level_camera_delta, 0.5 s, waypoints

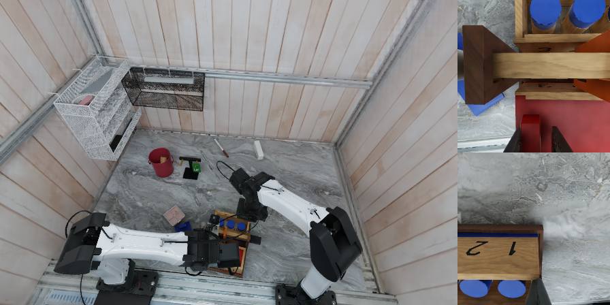R 92 778 327, 0 100 1, 97 0 -22, 0. L -50 775 213, 5 93 36, 98 2 -20, 27. Camera 880, 1 77 64, 100 -2 0

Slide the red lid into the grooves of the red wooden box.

R505484498499500500500 L498500500500500500515
